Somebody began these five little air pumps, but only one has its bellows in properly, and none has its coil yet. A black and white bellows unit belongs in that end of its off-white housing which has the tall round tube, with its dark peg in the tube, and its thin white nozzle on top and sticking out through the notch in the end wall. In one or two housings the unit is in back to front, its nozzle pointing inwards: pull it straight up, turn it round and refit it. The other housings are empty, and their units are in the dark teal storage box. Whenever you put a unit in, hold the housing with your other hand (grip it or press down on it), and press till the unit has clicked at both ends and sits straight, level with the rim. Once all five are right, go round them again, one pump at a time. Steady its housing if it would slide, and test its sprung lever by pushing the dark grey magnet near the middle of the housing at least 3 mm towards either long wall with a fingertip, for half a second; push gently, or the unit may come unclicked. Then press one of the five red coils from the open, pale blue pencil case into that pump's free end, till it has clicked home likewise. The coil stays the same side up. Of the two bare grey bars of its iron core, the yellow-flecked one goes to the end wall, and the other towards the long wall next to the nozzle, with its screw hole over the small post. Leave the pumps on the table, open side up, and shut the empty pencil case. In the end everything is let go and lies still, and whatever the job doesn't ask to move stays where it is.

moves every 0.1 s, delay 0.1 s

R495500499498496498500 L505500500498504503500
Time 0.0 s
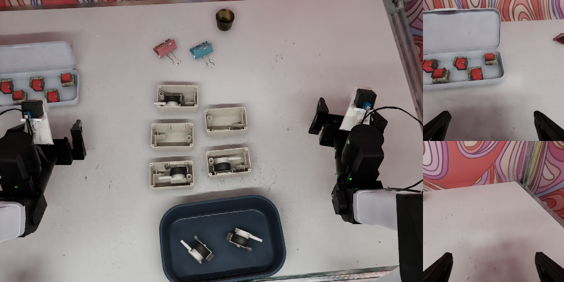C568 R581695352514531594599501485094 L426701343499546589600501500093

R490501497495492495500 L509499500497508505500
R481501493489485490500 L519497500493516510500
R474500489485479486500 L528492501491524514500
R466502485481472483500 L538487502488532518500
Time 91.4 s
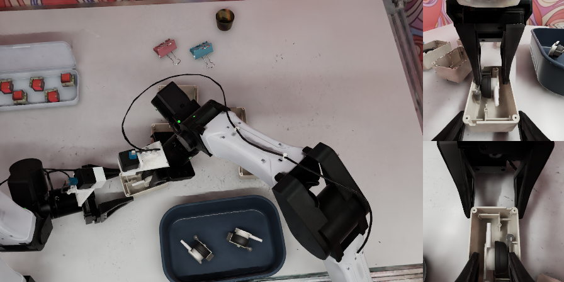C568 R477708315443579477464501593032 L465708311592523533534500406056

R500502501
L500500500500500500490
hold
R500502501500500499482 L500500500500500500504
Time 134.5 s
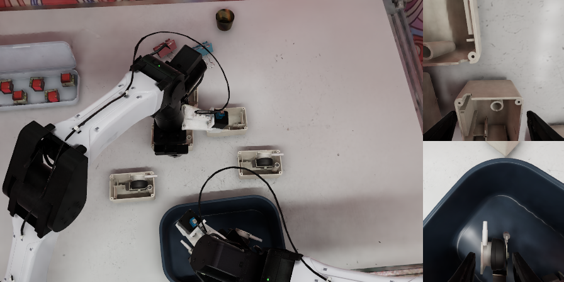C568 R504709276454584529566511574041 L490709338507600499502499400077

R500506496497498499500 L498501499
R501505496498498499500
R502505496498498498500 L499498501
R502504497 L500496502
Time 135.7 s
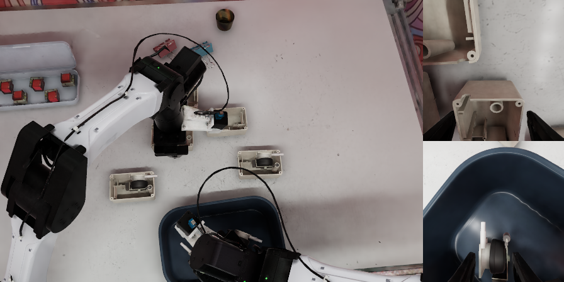C568 R504710275454585526565512575041 L490710338508600499503499400077

hold
hold
hold
L500500500500500500471
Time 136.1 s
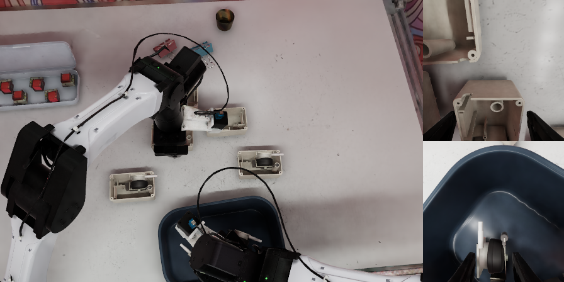C568 R504710275455585526565512575041 L490710338508600500503499400077

R499498501 L500500500500500500471
R499497501 L500500500500500500484
R499497501 L500500500500500500493
R499496501 L500496500500500500493
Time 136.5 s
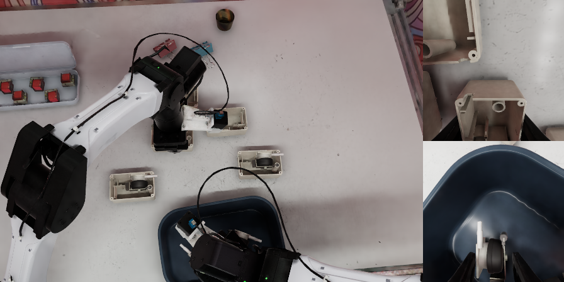C568 R504710275455586526565512575041 L490710338508600500503500400056

R498495501 L500493500500500500493
R498495501501500501472 L500488500
R498495501501501502472 L500483501
R498495501501501501485 L501474501
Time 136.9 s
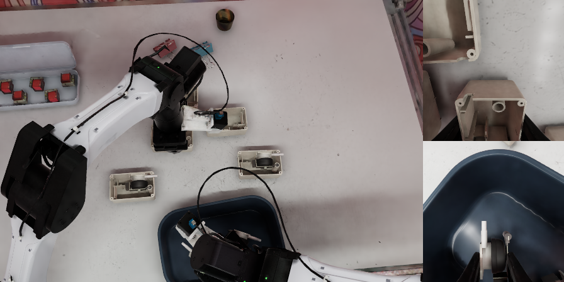C568 R504710275455586525565512575025 L490709338507600499503499400056

R499496502501501501493 L501467501
R499496502501501501493 L498461500500490500490
R499496502501501501493 L495458499499481501490
R498496502 L490467498497463502504
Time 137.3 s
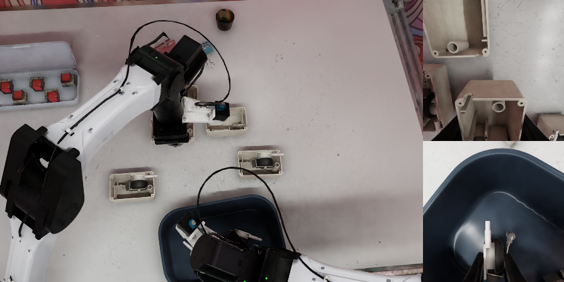C568 R505710275456586525565511575021 L491701339508600501507500400056

R498496503 L486478497496448503500
R497496503 L482492496495434504500
R497496502 L480499499496425504500
R496496502 L478503501497419504500
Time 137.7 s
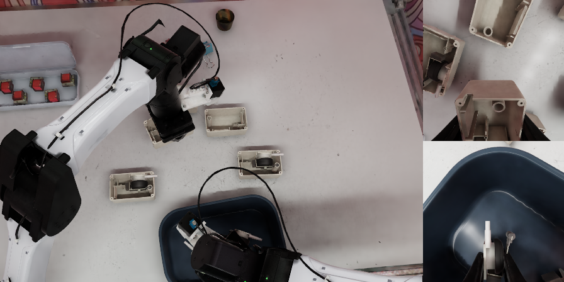C568 R505710275456586526565511575021 L488695338505600501551498414056

R496496502 L477505501498417503500
R495496501 L478506503500416503500
R496496501 L479506504501416503500
R497497501 L480505505503415503500
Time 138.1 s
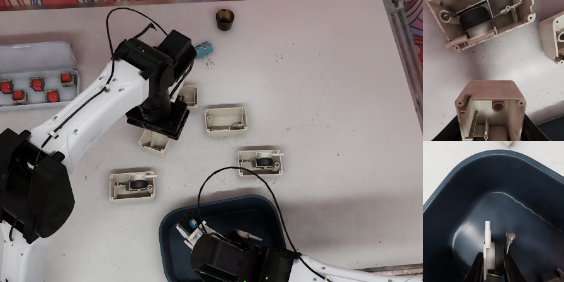C568 R505710275456586526565510575021 L482697337500600499597500475056

R497498501 L480505505504415503500
R497499500 L479505505505416503500
R497499500 L479505505506417503500
L481509506506425502500
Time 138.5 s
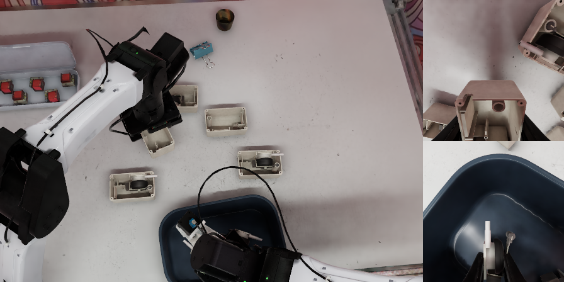C568 R504709276456586526565511575021 L477700338497600500585502552056

L483513506506434502500
L487518505505452502500
L490521504504467502500
L492519503503481502500
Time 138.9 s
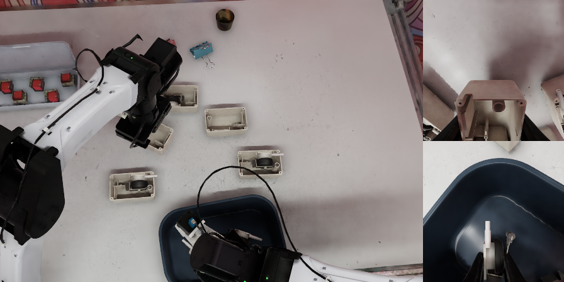C568 R504709276455585527565511575021 L474703338495600501545501589056

L493517502501490502500
L493513502501495503500
L493511501500497503490
L492509500499498503504
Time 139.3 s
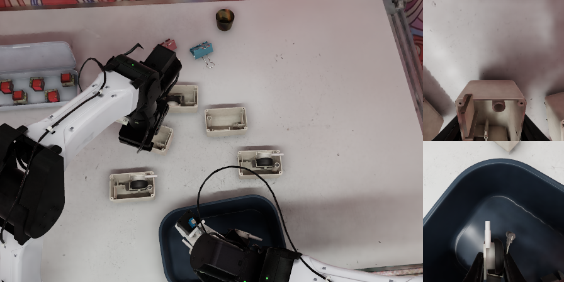C568 R504709276455585527565511575021 L473708338495600503532499595056

L492508499499498503500
L492507499498499503500
L492507498498499504490
L492506499498499504490
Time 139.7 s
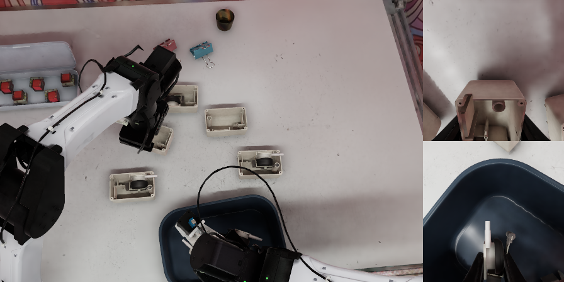C568 R504709276455585527565511575021 L473708338495600503531499595056

L492506499498499504504
L493506498498499503500
L494506498498499503500
L496505497498500502500
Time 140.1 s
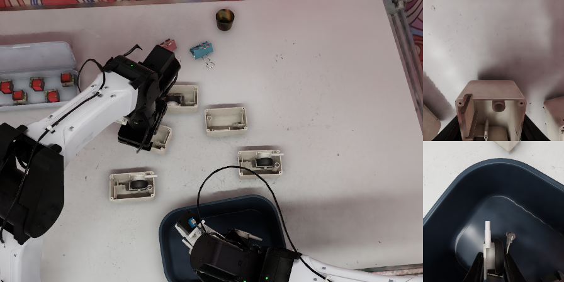C568 R504709276455585527565511575021 L472708339494600503530499595056

L497505497
L498505497
L499504498
L499503498499500501490
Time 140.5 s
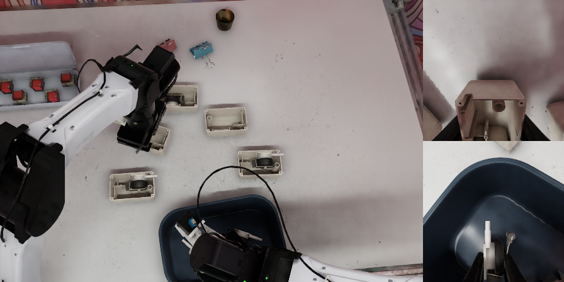C568 R504709276455585527565511575021 L471709338493600502530500595056

hold
L500500499500500500504
hold
hold
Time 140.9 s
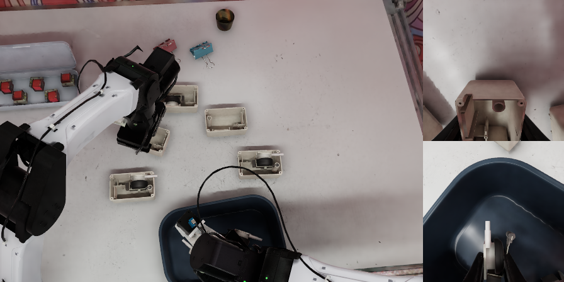C568 R504709276455585527565511575021 L471710338492600502530501595056

hold
R500497500 L502499499499500499523
R500494500 L503498499499501498523
R499483500 L504496499497501492515
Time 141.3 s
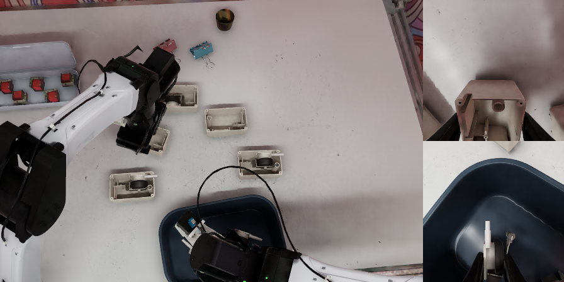C568 R504709276455585527565511575021 L471710338492600501530501595070

R499474500 L506495499495502485500
R500464500 L504492500492502475500
R503460499 L503489502491503467500
R502467500499497498490 L501485505491503460500
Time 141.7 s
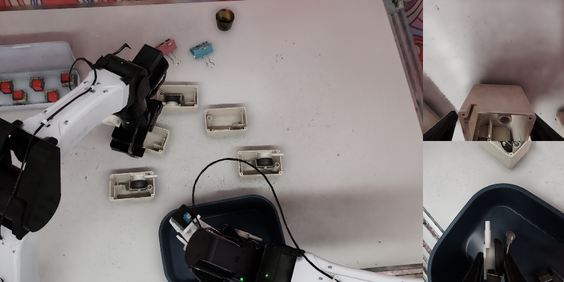C568 R501702277454584527565512575021 L470711337500600495529505596077

R501476502499495496490 L502481508493503456500
R491485514499491494490 L503483509495504460500
R481491526500488493490 L504486508497504464500
R470495542501484493490 L506492505498504473500
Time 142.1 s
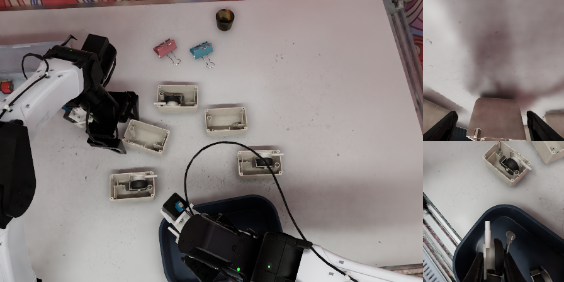C568 R497690280452584526563512577021 L463710339537592486526505596077

R464495550502481494490 L505499502497504481500
R465497558503480496490 L506500500497503487500
R467499561504479497490 L507498500499503491500
R475506563504479497490 L508494502501502493500
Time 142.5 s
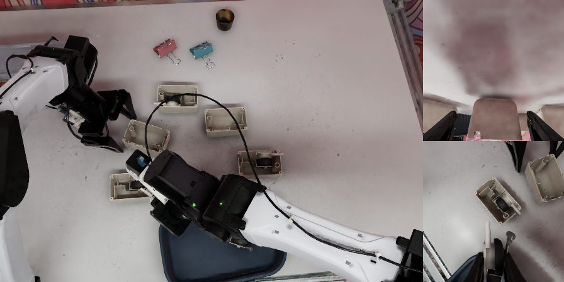C568 R484688300453585523555508583021 L462711340550584482529503596077

R479512564504479497490 L507493503501502494500
R487516559503480497490 L507494503501501495500
R491518554503482498490 L506494503501501496500
R497515537502486498490 L505495503501501497500
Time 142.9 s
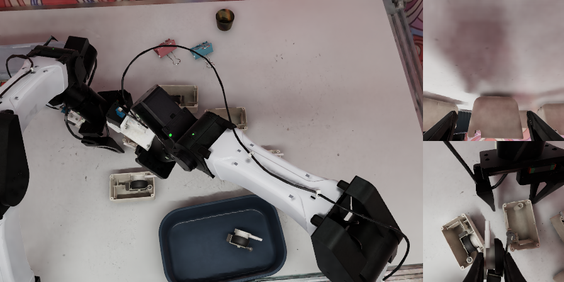C568 R476691325451585521543502590021 L463710339553583482530502595077

R499512524501489499490 L504497503
R500508507499491499490 L502499501
R499504499499493499490
R499504494498495499490
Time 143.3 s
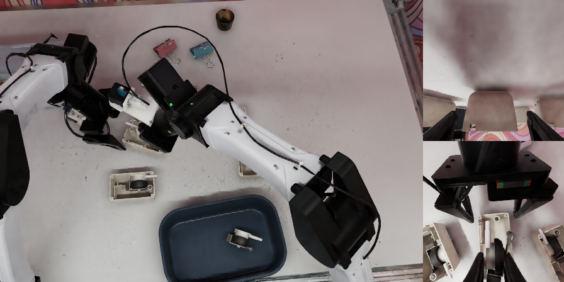C568 R476694336451584521537499593021 L464709340554582482530501595077

R499504493498496499490
R499504494497496500490
R499504494498497500490
R499504495498497500490
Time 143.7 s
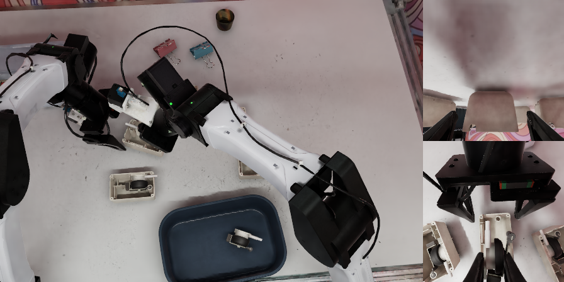C568 R476694336450585520536499593021 L464709340555582482530501595077

R500504496
R500504497
R501503498
R501502499
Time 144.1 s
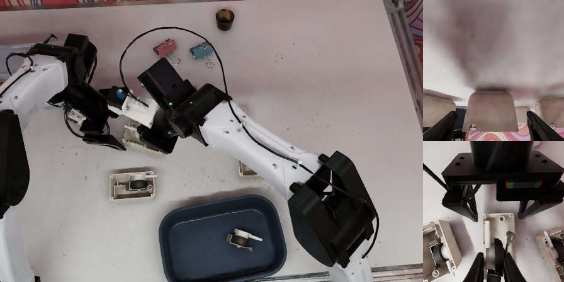C568 R476694334450585517533501594021 L464709340555582482530501595077

hold
hold
R499503502 L500500500500500500471
R497505504 L500500500500500500471
R494507507 L500500500500500500484
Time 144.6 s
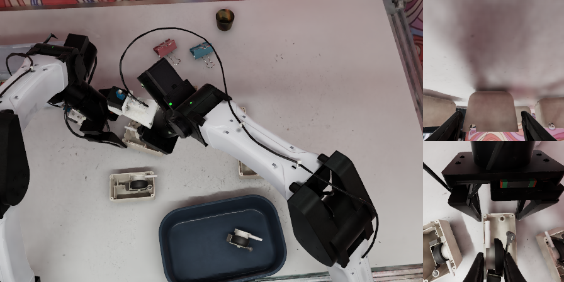C568 R476695334450585517533501594021 L464709340555582482530501595065

R492506510 L500500500500500500494
R491503511 L500501500500500500493
R491501510 L500501500500500500493
R494498508 L500502500
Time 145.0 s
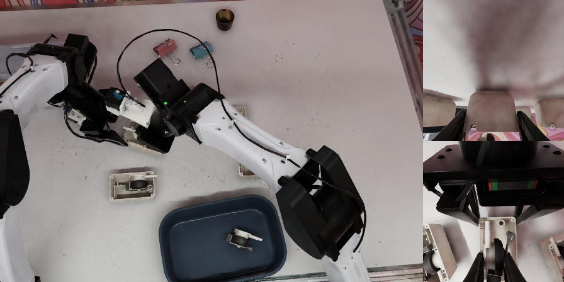C568 R474699336451586516533502594021 L464709340555582482530501595056

R496496505 L500502500
R497494504 L500502500
R498494503 L500502500
R498494503 L500502500
R498495503 L500502500
R498495503 L500502500
R498496503 L500502500
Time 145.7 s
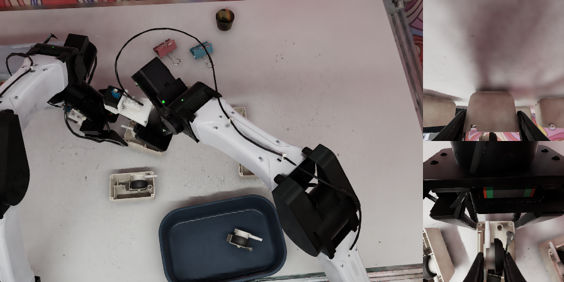C568 R473699337451585516533501594021 L464709340555582482530501595056

R499498502 L500502500
L500502500
L500502500
hold
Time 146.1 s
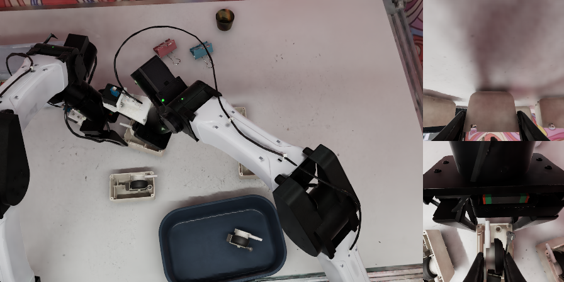C568 R472698338450585517533501594021 L464709340555582482530501595056

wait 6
L499502500
L499502500
R499500499 L499502500
R498501499500501500490 L499502500
R497504498
R496507497 L499502500
R495511495
R496516493 L499502500
R499519493
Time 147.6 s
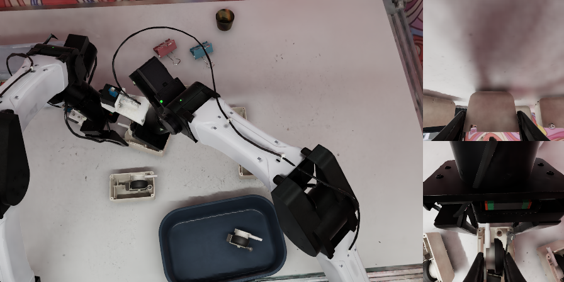C568 R471699338449584517533500594021 L464709340555581482530500595056

R502520494
R502517496
R503514497
R502511497
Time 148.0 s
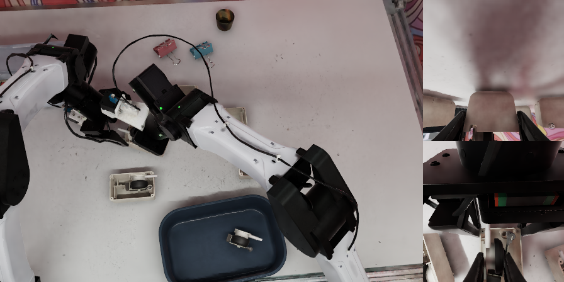C568 R471702336449584517533501595021 L464709340555581482530500595056

R502510497
R503509497499502498490
R503509497499502498490
R503509496499502498490
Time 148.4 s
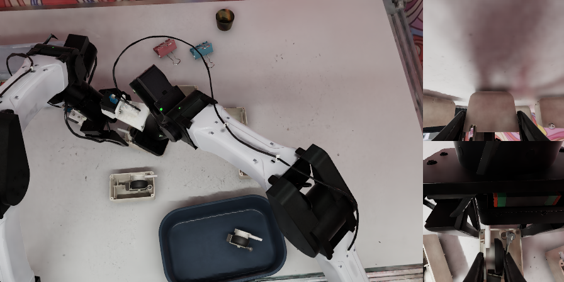C568 R470703337448584517533501594021 L464709340555581482530500595056

R503509496499502498490
R503508497
R502504499
hold
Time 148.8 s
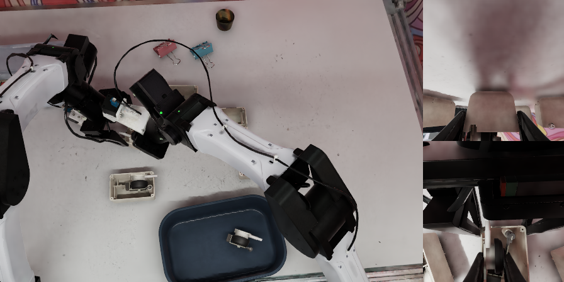C568 R471705335450585517534502594021 L464709340555581482530500595056

hold
hold
hold
hold
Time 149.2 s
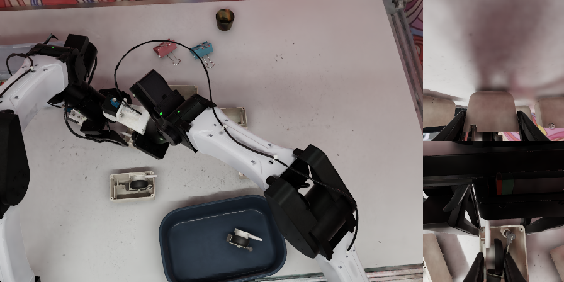C568 R471705336450585517535501594021 L464709340555581482530500595056

hold
R500501500
R500503500
R499504500
R500505499
R500505499
R500504499
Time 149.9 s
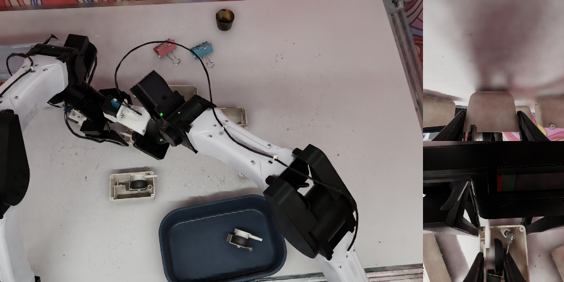C568 R471706336450585518535501594021 L464709340555581482530500595056

R499502499
R499501499499500500514
R499501499499499500510
R499501498499499500506
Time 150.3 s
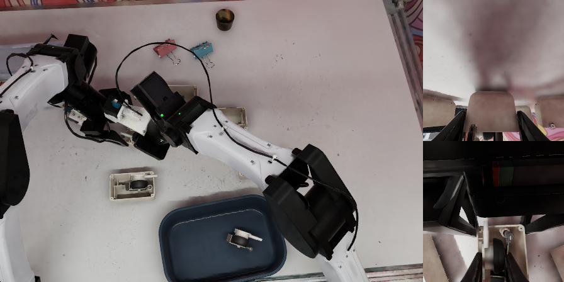C568 R472706336451585519535500594028 L464709340555581482531500595056

R497502495
R498502495 L499502500
R498502495
R498502496
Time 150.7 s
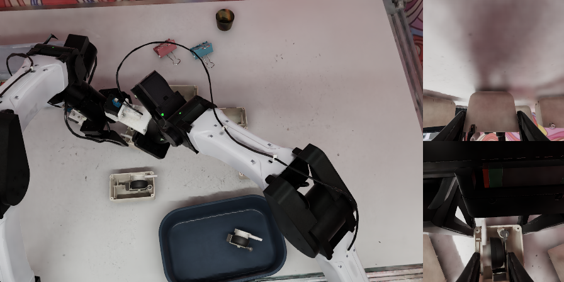C568 R472706337451585519536499593031 L464709340555581482531500595056

R498499496
R497496496
R495490497500498503500
R493485499502497507500
R493481500503496511500
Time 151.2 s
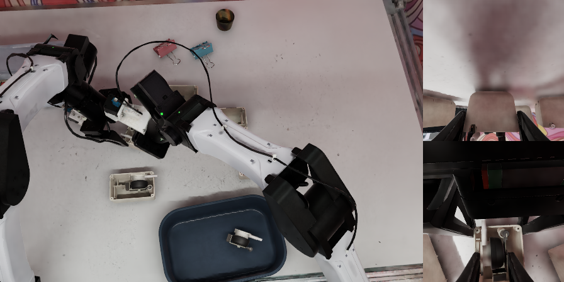C568 R472706337451585519536500593031 L464709340555581482531500595056

R493479501505495514500
R498481499504495512500 L499502500
R501482498504496510500
R501482498504497507500
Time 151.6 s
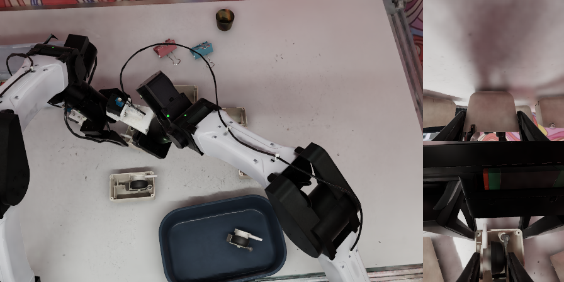C568 R471706337444581519534501594031 L464709340555581482531500595056

R501482498503497505500
R501482499502498504500 L499501500
R501483499502498504500 L498502500
R501483499502498504500 L498501501
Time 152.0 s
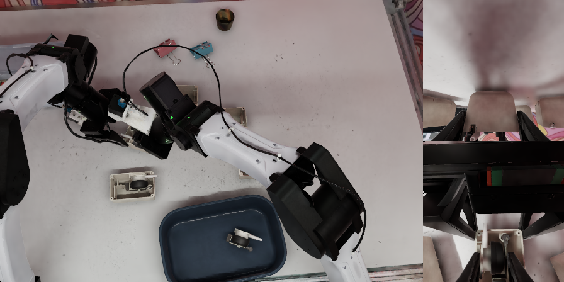C568 R471706337442579519533501595031 L464709340555581482531500595056

R501483499502498503500 L499502500
R500483499502499503500 L499502500
R500487500 L499501501
R502492503 L498501501
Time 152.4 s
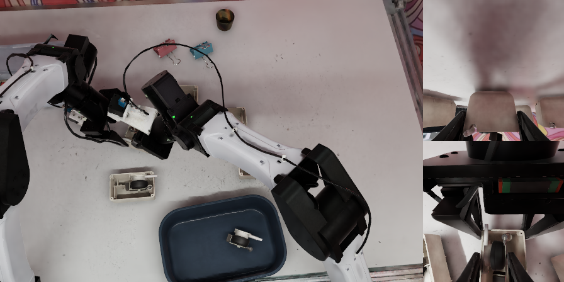C568 R470703335439577517530503595031 L464709340555581482531500595056

R502499505503502499500 L498502501
R502502506502502499500 L499501501
R502502506502502499500 L499501500
R502501506502502499500
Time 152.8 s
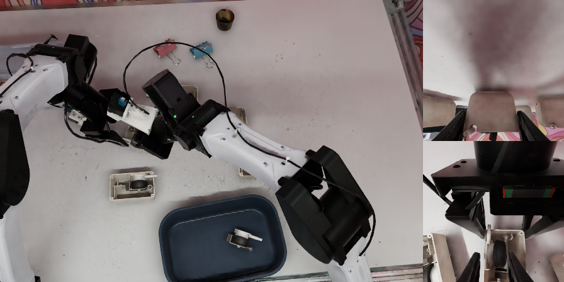C568 R470702335438577517530503595031 L464709340555581482531500595056

R502501505
R501501504
R501502503
R501501502
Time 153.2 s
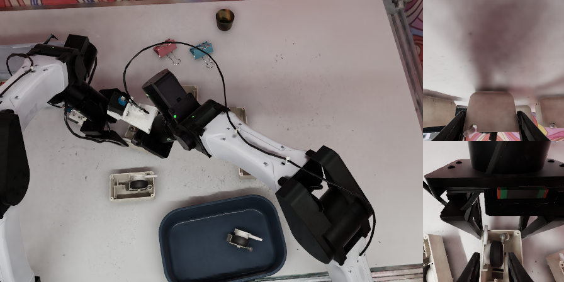C568 R471701336438577519531501595031 L464709340555581482531500595056

hold
hold
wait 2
R499502500500500500469
R499503500500500500469
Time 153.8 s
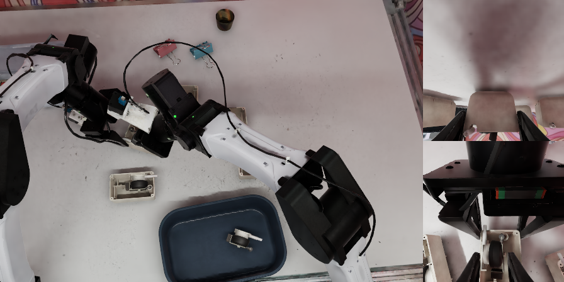C568 R471701336439577519531501595021 L464709340555581482531500595056

R499505501500500500488
R499507501
R500512501
R500517500
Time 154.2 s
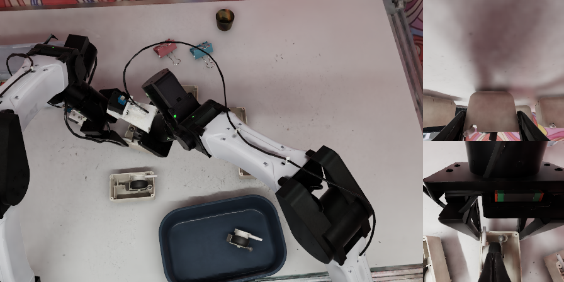C568 R470701337438576520531500595000 L464709340555581482531500595056

R503526497498500498500
R506533494496500496500
R510539490494500494500
R512542487493500492500
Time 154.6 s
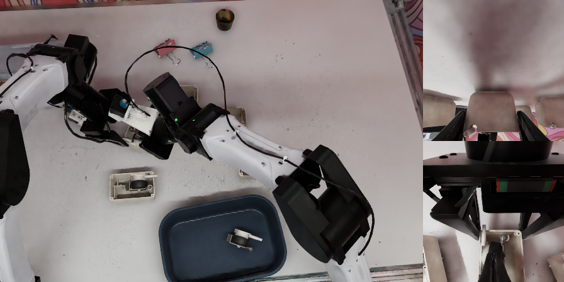C568 R471704336438576520531500595000 L464709340555581482531500595056

R518552481490500488500
R524562475487501485500
R529571469484501482500
R534579463481500479500
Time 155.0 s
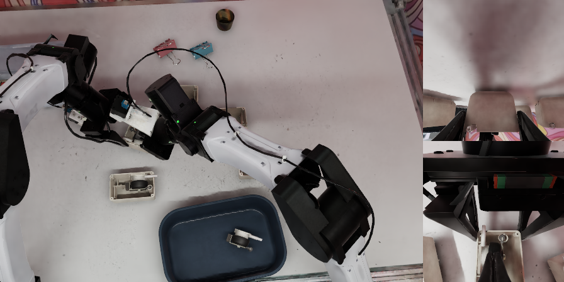C568 R471705337437575522531499595000 L464709340555581482531500595056

R537588457478500476500
R543598451475500473500
R547606446473500471500
R551613442471500469500
R552616441470500468500
R553616440470500468500
R552610441471500469500
R552610441471500469500
R552610441471500469500
R552610441471500469500
R552610441471500469500
R552610441471500469500
R552610441471500469500
R552610441471500469500
R549604444472500471500
R545598447474500472500
R538583455477500477500
R530569463481499481500
R522555471484499485500
R515538479488499489500
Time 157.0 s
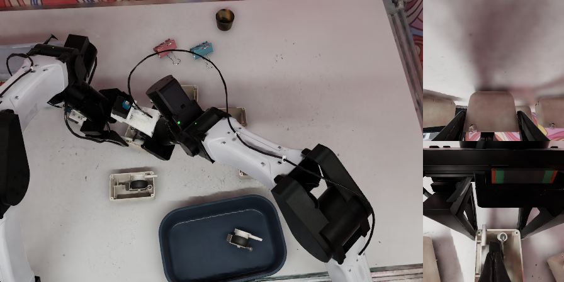C568 R471705337437575522532499595000 L464709340555581482531500595056

R509521485491499492500
R504503492494499496500
R503490495496499497500
R502477497498499499500
R505472499499498498500 L499500500500500500523
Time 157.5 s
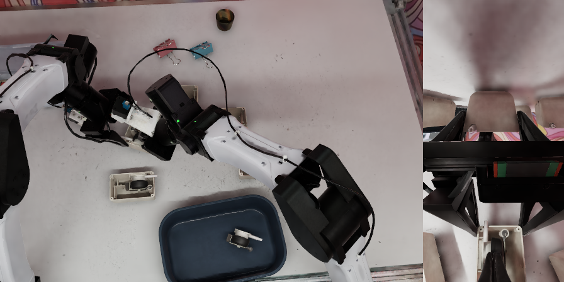C568 R472705336439577520532500595000 L464709340555581482531500595056

R508468501501496498500 L499499500500500500523
R521473503501493493500 L500495500500500500515
R533481506500490488500 L502486500
R552489510498487480540 L502476501
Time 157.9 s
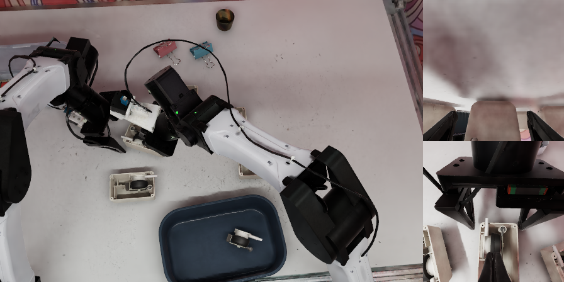C568 R474700337442580518528499596000 L464712340553582481531502595077

R565496509497484474540 L502468501
R576506506494482468540 L502459501
R583519501490481463539 L502453501
R583526496487481462531 L502450500
